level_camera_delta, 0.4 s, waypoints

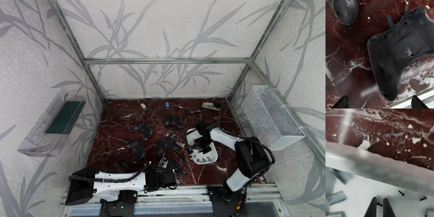R 251 889 334, -9 99 -9, -43 4 90, 7. L -14 834 178, 12 91 40, 91 6 -40, 76. Camera 912, 0 79 62, 100 0 0

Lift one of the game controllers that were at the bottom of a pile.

R502492501504546503493 L515486509506495492501
